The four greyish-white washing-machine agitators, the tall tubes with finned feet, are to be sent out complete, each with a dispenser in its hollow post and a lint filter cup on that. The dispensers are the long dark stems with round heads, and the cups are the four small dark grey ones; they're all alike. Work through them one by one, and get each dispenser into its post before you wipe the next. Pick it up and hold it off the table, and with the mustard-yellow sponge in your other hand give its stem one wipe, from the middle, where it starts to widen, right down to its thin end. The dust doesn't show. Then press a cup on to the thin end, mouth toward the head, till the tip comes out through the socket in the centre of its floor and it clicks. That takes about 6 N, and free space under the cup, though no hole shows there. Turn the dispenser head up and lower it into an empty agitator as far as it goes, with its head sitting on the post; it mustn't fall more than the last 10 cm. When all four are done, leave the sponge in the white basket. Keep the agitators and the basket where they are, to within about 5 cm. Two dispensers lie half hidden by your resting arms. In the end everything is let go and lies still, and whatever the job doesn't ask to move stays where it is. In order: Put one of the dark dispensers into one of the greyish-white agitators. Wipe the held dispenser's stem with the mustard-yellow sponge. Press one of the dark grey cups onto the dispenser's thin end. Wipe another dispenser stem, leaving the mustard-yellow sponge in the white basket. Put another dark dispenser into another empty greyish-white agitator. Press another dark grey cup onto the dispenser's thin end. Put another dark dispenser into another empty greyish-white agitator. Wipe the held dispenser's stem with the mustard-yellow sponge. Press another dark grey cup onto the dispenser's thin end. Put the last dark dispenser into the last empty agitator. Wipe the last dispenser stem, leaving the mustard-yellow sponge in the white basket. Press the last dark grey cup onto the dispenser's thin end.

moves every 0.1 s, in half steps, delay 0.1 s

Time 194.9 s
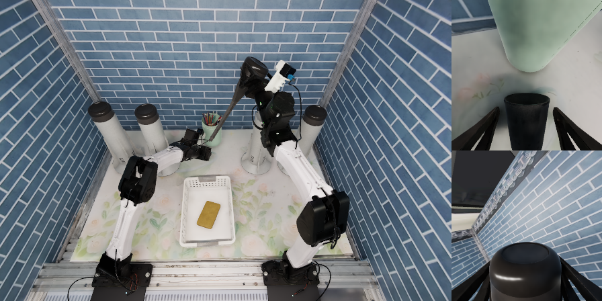C551 R529584404473461588576547544085 L472716420532575558593486466085

L500498500502500500460
L500496502502500500460
L500494502502500500460
L500494502502500500460
L500494502502500500460
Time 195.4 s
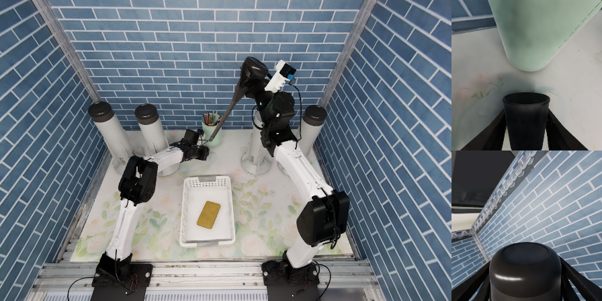C551 R529584404473461588576547544085 L472716420532575557593486466056

L497460495
L491428488
L492398475513504493490
L497372470525506484490
L504382468539510476490
L516400480548512470490
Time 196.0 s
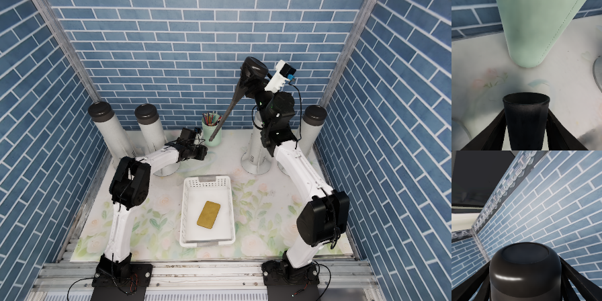C551 R529584404473461588576547544085 L470704413536571561592485464056

L523410484555516464490
L528406487558516459490
L529378485563520456490
L529348485569520452490
L527330477573524453490
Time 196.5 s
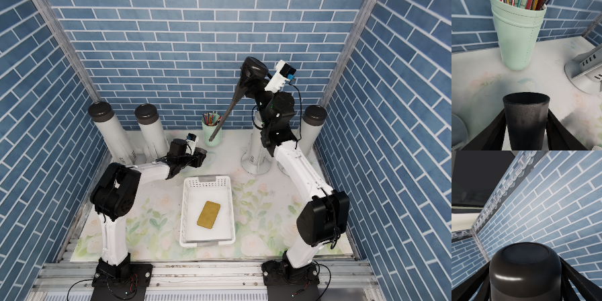C551 R529584404473461588576547544085 L471698404552547571585478452056

L523330468575526455490
L515358453574532467490
L510382442575534477490
L510418440573536494490
L510438440574534506490
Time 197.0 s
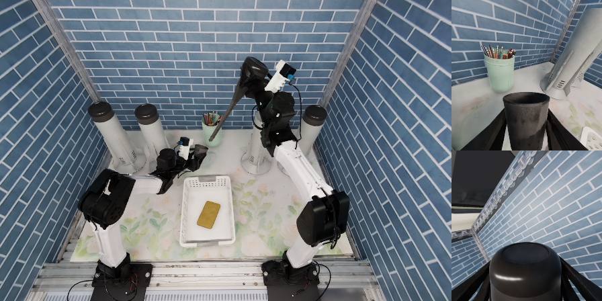C551 R529584404473461588576547544085 L474684394570513570571485431056

L520438450572530515490
L527440458564526519490
L534430479549518515490
L539422490533512508490
L539412501521508503490
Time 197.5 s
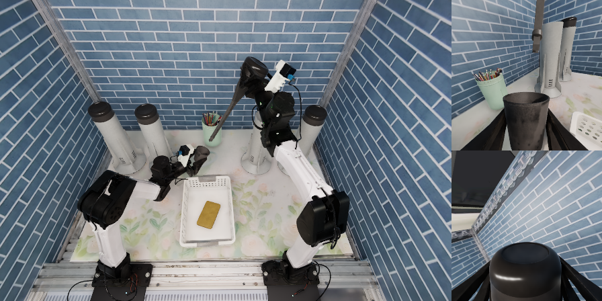C551 R529584404473461588576547544085 L477677388579501562561512422056

L541402508516506500490
L536410512510502500490
L532426513
L530438513
L526440514
